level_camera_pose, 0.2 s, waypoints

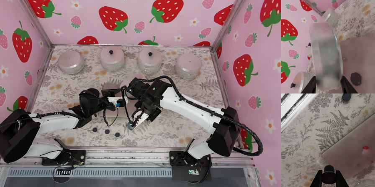R 32 735 309, -12 99 7, -73 -13 67, 23. L -81 746 428, 73 30 62, 23 74 -63, 42. Camera 891, 1 87 50, 100 -2 0
R508684327488599507427487567023 L480686357573530562523574437042

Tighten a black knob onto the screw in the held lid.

R508671342479597514420475554013 L480689355568530567493593465030
